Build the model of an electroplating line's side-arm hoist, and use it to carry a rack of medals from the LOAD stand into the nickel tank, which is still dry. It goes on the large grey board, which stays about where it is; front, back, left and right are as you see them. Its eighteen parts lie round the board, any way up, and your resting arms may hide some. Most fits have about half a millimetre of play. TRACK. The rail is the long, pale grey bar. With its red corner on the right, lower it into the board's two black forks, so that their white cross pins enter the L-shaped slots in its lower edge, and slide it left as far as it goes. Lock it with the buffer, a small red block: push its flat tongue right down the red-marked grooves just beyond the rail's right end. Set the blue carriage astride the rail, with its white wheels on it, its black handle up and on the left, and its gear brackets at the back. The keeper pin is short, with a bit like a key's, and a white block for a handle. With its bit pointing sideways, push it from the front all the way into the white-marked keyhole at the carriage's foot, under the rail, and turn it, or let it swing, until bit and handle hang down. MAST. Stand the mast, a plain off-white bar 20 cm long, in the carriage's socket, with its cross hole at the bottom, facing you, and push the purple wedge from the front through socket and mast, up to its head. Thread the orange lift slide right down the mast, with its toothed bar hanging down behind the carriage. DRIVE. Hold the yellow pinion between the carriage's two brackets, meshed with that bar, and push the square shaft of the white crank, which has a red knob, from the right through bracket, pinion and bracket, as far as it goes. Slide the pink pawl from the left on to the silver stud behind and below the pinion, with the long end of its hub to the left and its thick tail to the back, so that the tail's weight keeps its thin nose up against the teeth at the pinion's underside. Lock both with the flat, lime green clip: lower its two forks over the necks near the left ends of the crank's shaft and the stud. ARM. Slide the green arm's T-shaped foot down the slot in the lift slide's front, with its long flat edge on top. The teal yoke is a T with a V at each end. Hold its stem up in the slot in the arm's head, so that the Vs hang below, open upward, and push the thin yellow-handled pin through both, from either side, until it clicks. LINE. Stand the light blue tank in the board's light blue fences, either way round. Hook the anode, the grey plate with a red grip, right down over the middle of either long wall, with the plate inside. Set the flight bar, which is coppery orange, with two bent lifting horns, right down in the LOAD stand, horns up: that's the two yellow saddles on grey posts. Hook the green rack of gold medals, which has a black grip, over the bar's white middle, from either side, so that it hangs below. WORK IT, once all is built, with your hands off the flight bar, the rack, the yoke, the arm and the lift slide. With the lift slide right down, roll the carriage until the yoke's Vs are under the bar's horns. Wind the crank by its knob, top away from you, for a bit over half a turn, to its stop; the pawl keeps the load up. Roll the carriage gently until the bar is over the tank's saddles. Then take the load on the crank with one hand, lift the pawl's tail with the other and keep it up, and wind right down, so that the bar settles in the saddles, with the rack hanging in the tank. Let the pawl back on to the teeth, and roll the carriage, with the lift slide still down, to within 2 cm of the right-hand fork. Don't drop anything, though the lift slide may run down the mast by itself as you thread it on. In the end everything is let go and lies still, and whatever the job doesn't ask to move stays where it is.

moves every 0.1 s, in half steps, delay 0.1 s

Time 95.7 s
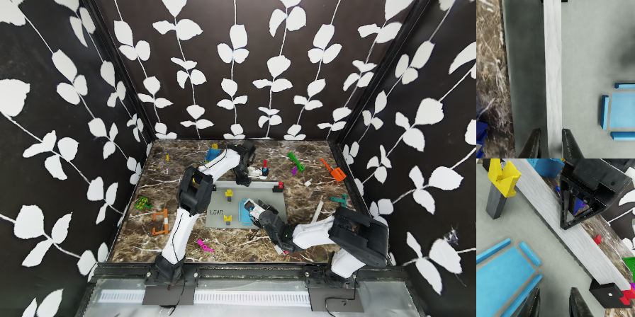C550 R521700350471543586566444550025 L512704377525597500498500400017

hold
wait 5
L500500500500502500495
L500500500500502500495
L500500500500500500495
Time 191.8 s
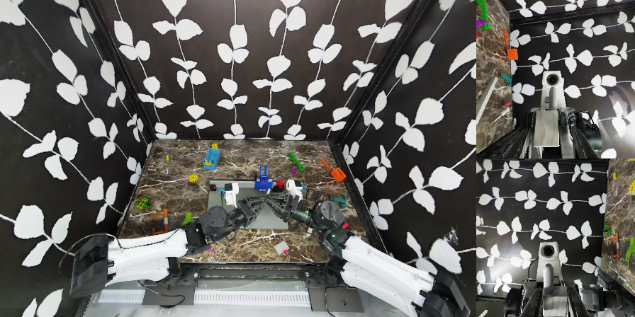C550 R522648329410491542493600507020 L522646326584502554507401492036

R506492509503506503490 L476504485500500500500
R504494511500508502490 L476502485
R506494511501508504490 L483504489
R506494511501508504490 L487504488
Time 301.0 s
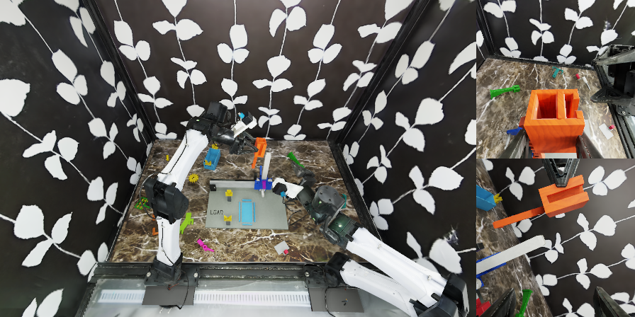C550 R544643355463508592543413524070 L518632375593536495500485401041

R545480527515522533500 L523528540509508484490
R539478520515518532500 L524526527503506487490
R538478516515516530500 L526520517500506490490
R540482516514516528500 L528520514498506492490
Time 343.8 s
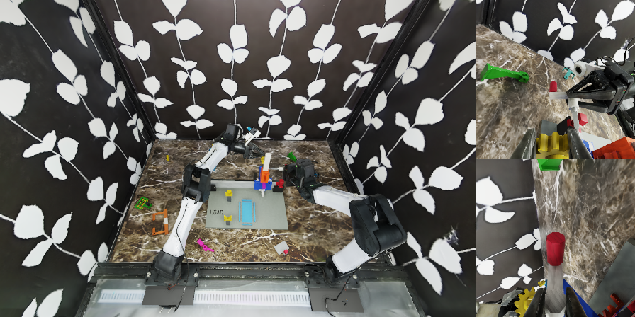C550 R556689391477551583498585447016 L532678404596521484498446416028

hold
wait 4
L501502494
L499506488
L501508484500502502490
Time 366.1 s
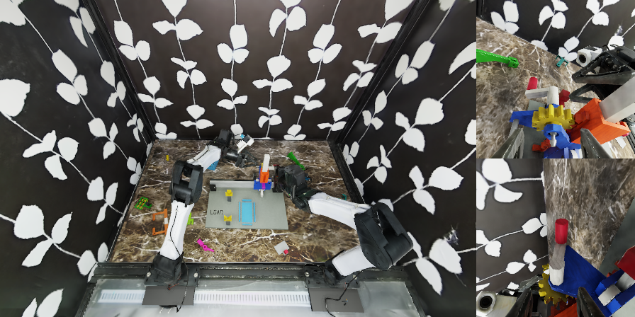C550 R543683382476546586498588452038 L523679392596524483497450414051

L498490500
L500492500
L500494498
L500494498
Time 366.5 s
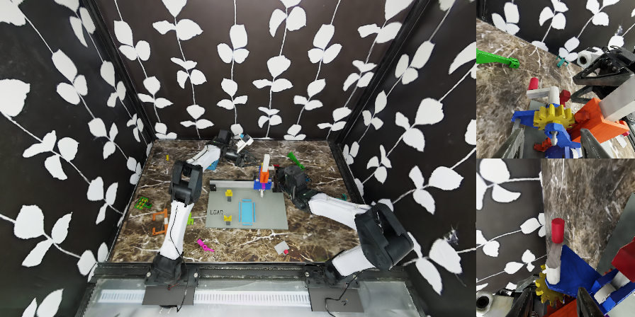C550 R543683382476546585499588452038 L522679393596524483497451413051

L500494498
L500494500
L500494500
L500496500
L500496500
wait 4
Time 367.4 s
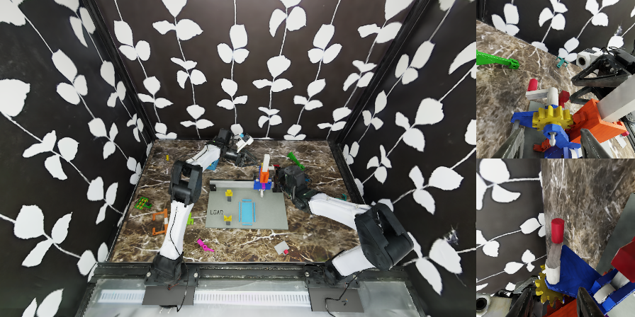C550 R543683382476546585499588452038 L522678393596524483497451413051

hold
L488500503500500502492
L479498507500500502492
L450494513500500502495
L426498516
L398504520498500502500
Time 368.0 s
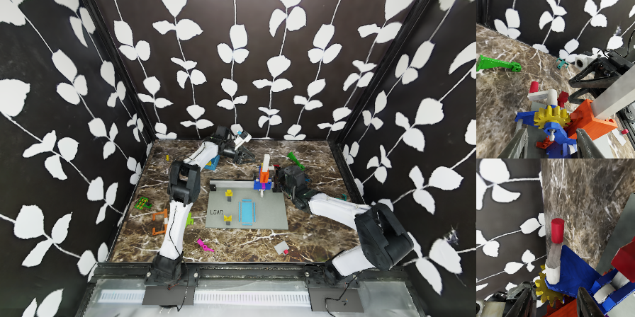C550 R543683382476546585499588452038 L518673394596524485497455411043

L380522522498502502500
L394548523509502502500
L416560518518504500500
L466554493524512507500
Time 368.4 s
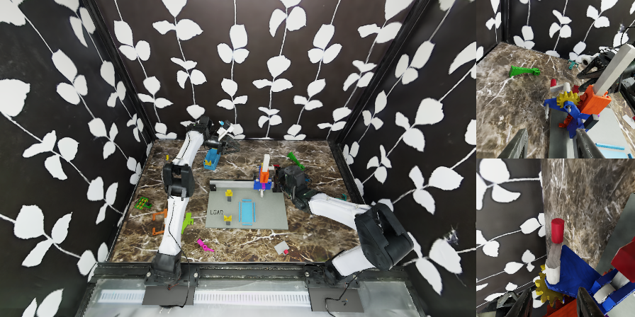C550 R543683382476546585499588452038 L499667403597524492500470405043

L504536483536518513500
L553522442531526528500
L581518411523530542500
L591506382519532551500
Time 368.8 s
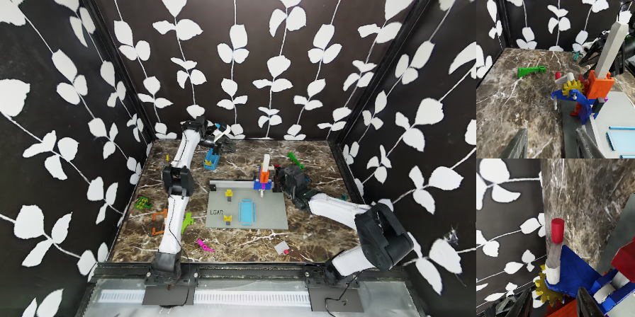C550 R543683382476546585499588452038 L498667401595531491494489401043

L586484367522530555500
L562482362522526557500
L542496364522522557500
L524516366522518557500
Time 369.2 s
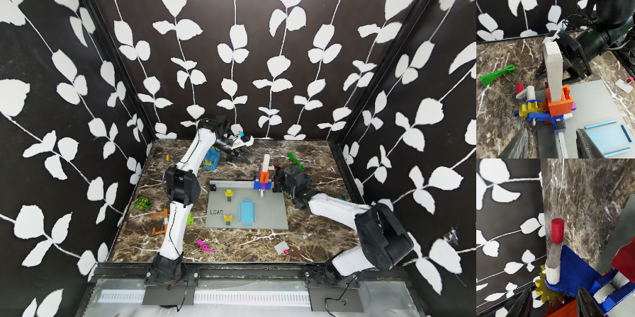C550 R543683382476546585499588452038 L514659378583552479476499403043

L510528367520516557500
L492532367522514557500
L480530369526512556500
L460536372528510555500
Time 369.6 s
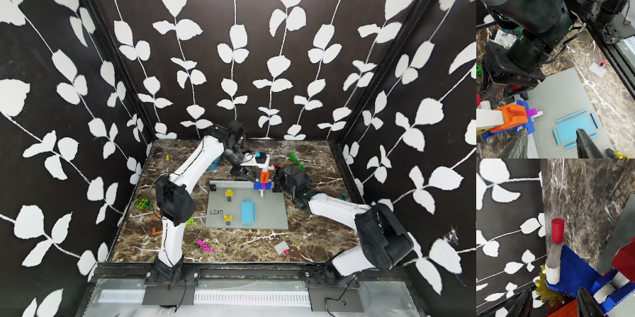C550 R543683382476546585499588452038 L517656352565572477463505407043

L447542376532508554500
L428556387534506552500
L418566395538504551500
L406580414540504551500
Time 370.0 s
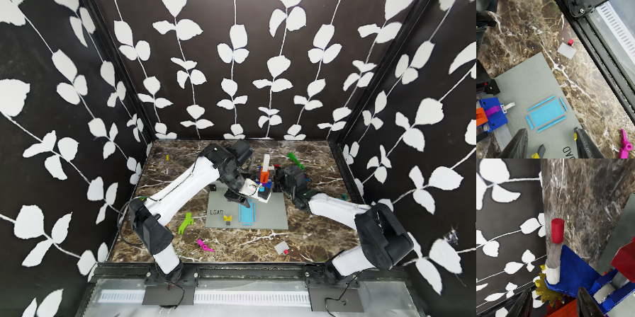C550 R543683382476546585499588452038 L509658326546587485451511414043

L398588428542504550500
L393604449541504548500
L390612462541504548500
L393622478539504549500
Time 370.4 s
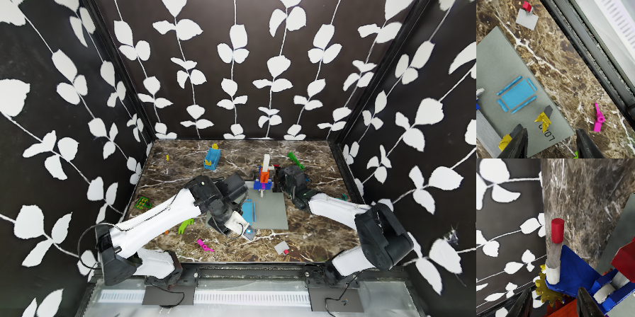C550 R543683382476546585499588452038 L493669309527596499440515421043

L397624489537504549500
L410618501529502547500
L418610508524500544500
L435592510517498539500
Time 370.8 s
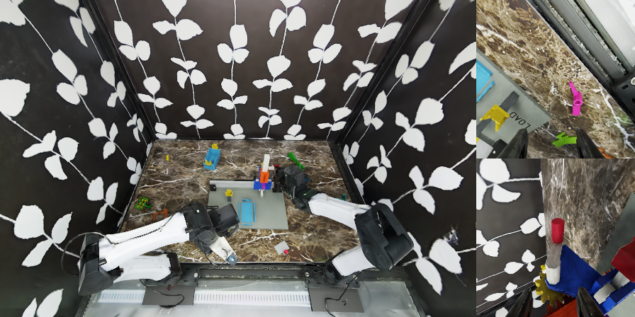C550 R543683382476546585499588452038 L477687303506599510432511428043

L442580506510498537500
L457560507506498529500
L460552505506498527500
L471536506505498522500
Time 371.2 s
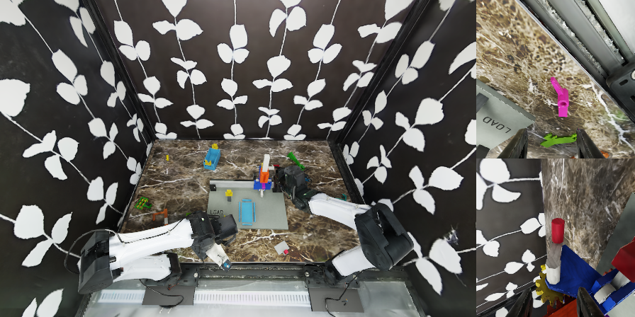C550 R543683382476546585499588452038 L470698303494599513430505428043

L475526505504498518500
L481518506505498515500
L478518505503498516500
L476518503503498516500
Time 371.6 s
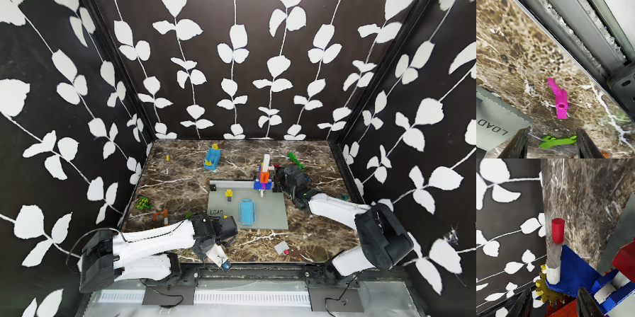C550 R543683382476546585499588452038 L470699303492599513430504429043

L476518503503498516500
L480514502503498514500
L488506503502498510500
L494502501
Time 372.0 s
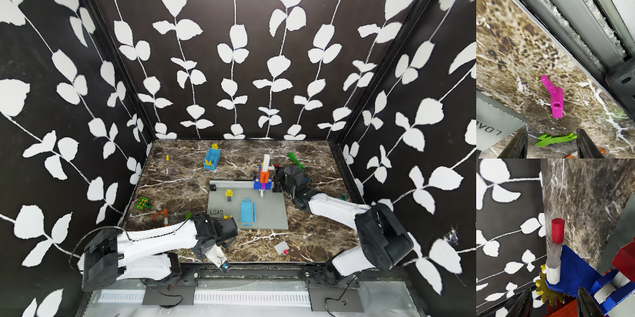C550 R543683382476546585499588452038 L468701303487598514430501428043

L496500499
hold
L497500497
hold
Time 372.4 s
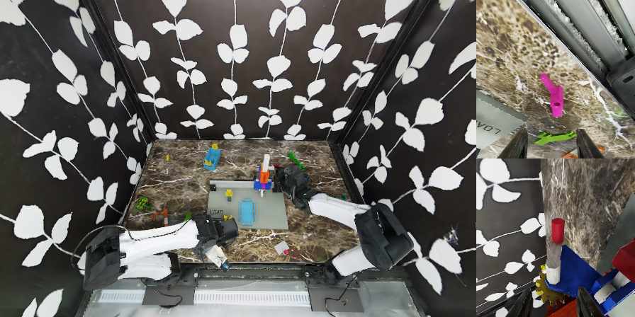C550 R543683382476546585499588452039 L467701304485598515431501428043

hold
L496512501
L495526503
L495542507
L500548510501500496500
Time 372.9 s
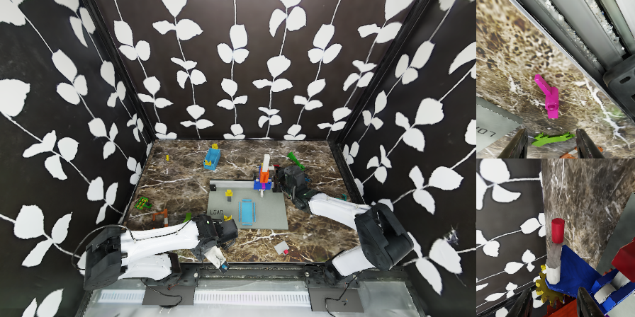C550 R543683382476546585499588452039 L466704303483598514431498428043

L507536513503500493500
L512530516504502491500
L516526515504502491500
L511528514503502493500
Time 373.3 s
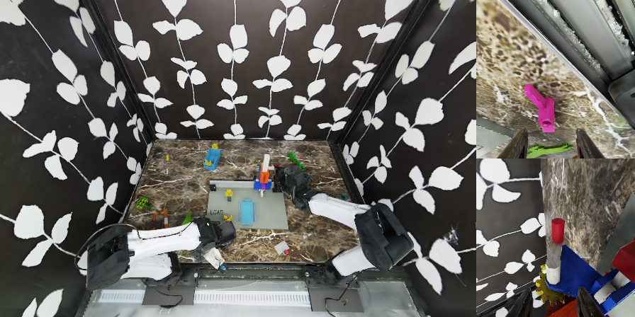C550 R543683382476546585499588452039 L464710303483598513432498427043

L511522512503502495500
L511518512503502495500
L509516512503504493500
L507518513501504496500
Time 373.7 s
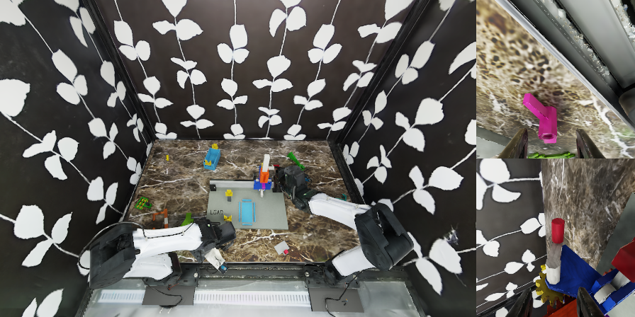C550 R543683382476546585499588452039 L464713304483598514432499427043

L504520511
L508518510
L508512509503502495500
L510506508503502495500
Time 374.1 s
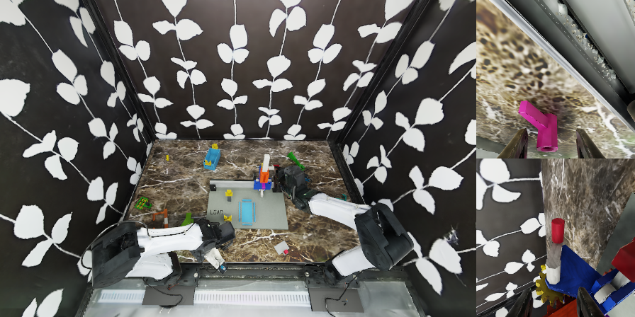C550 R543683382476546585499588452039 L464715304483598514432498427043

L508504509
L508502507
L506502507
L506502507
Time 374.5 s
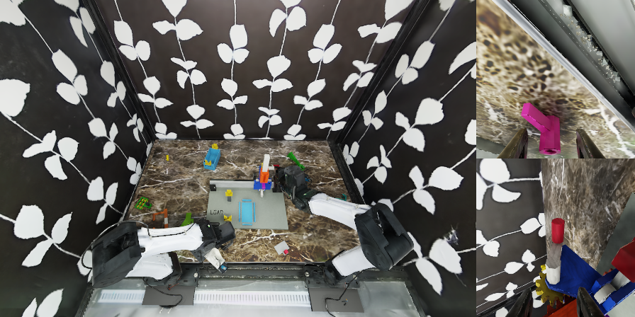C550 R543683382476546585499588452039 L464716305484598514432499427043

L505502505
L503502503
hold
hold
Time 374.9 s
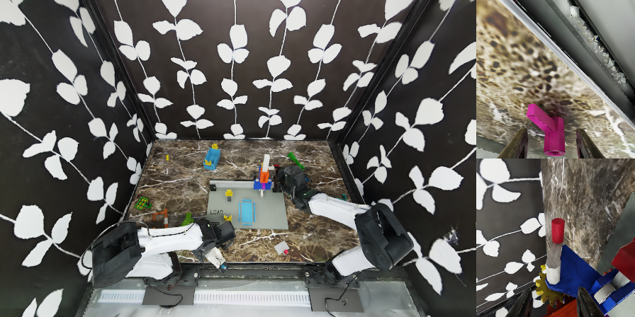C550 R543683382476546585499588452039 L465716305485598515431501427043

hold
hold
L500500500500500500460
L500500500500500500460
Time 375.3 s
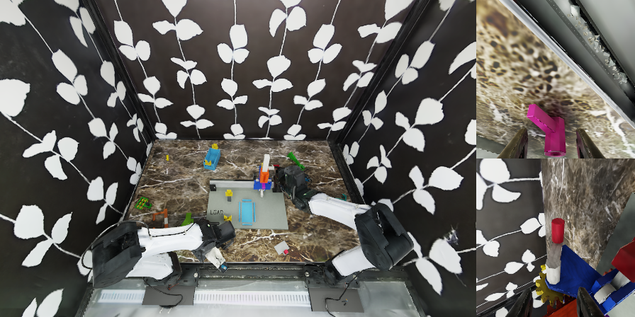C550 R543683382476546585499588452039 L465716306485598515431501428032

L500500500500500500479
L500500500500500500484
L500500500500500500484
L500500500500500500484
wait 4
R502492489500498498509 L500486500
R504484479501496496509 L500474500
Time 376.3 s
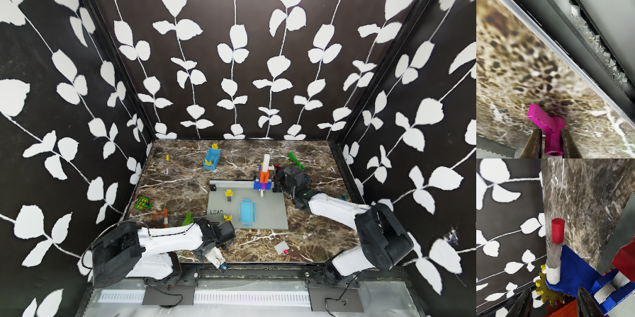C550 R543683382476546585499588452041 L465716306485598515431501428017

R506472462502488489505 L513452501499496494490
R507464449502480481500 L528430504499492486490
R506464443502468471500 L553430509498482472490
R504474442502458461500 L565444506496474464490
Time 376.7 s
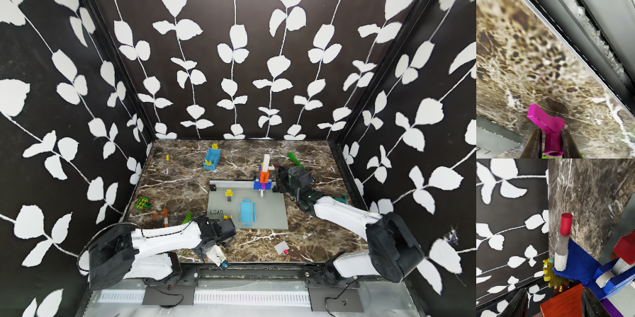C550 R544677377474544586503589455047 L467710307488598516432504427017

R500488443502450454500 L577460504491468457490
R500496445502446451500 L589466505489464449490
R501496447504444452500 L605462514489464441490
R499492447508442451500 L617456520490464435490
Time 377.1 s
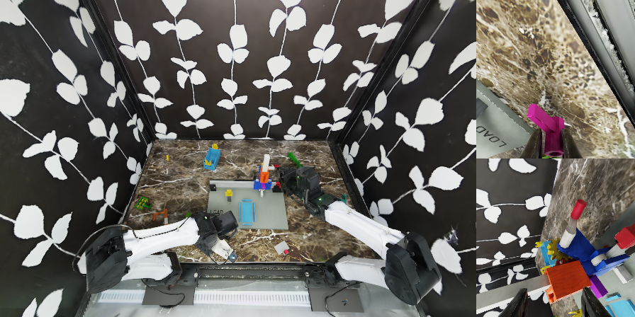C550 R544672370463546581528588463047 L476706308503599512444512418017

R495482450513442454500 L622446525489466431490
R493474450517440457500 L626440526489466429490
R492466453520440461500 L627430530488468427490
R492460453525438464500 L627422530488472425490
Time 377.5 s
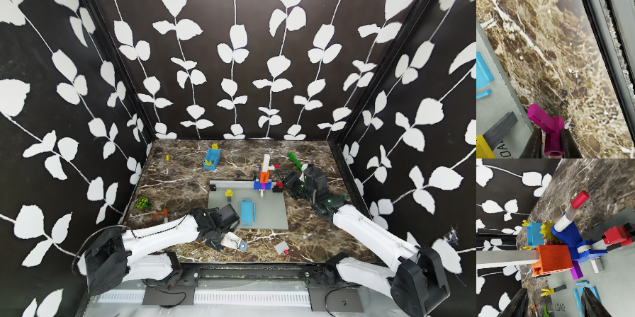C550 R545670363454550573554581478047 L489703310526596510463519409017

R491458451527438465500 L626410534488474425490
R491458449530438467500 L624402535487476423490
R491456447530438469500 L622390535485480421490
R491454447532438470500 L618382536485484419490
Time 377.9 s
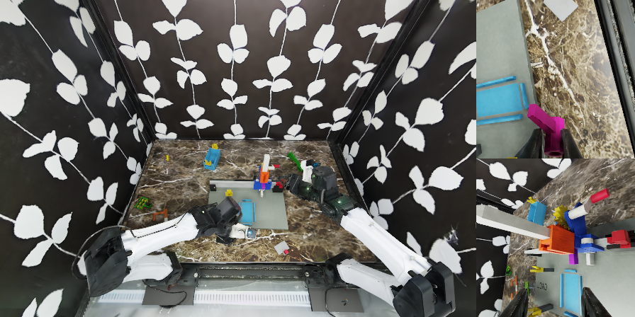C550 R545665357443550565569572505047 L502696314551586509482521404017

R492452444535440474500 L612372533485488419490
R492452442538440475500 L605362533486492417490
R491452439540440479500 L596350528486498415490
R491450439541440481500 L587342526488502415490
